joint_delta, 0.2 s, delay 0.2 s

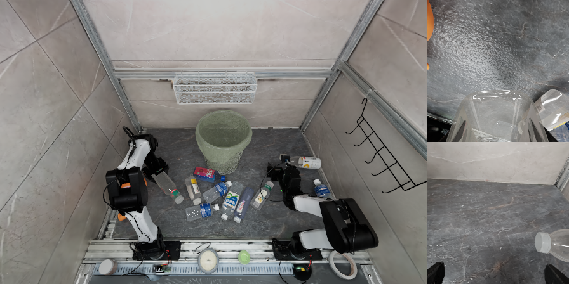R joints 8 81 19 43 11 0, 374 -285 117, 94 -6 -33, -4 -100 7, 92. L joints 8 106 86 -81 6 -35, 303 328 114, -16 -13 -98, 68 -73 -1, 57. Camera -114 57 902, 64 0 -77, 0 -100 0

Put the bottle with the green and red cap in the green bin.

L498487504488495508475
